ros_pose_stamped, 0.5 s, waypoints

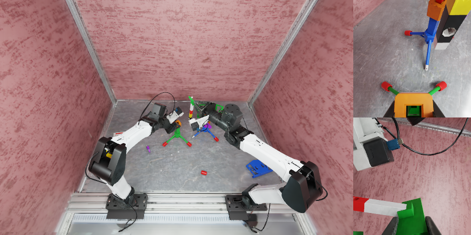R 372 -35 360, 71 71 -4, -10 15 98, 33. L 383 55 180, 41 -67 -62, -86 -51 -2, 34. Camera -120 75 863, 63 -2 -78, 0 -100 3
right_pose: {position: {x: 0.3719, y: -0.0353, z: 0.3597}, orientation: {x: 0.217, y: 0.687, z: 0.615, w: 0.320}}
right_gripper: {position: 0.0325}
left_pose: {position: {x: 0.3829, y: 0.0554, z: 0.1803}, orientation: {x: 0.780, y: -0.450, z: 0.383, w: 0.207}}
left_gripper: {position: 0.0336}

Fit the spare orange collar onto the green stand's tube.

right_gripper: {position: 0.0200}
left_pose: {position: {x: 0.3844, y: 0.0545, z: 0.1679}, orientation: {x: 0.782, y: -0.454, z: 0.371, w: 0.210}}
left_gripper: {position: 0.0000}
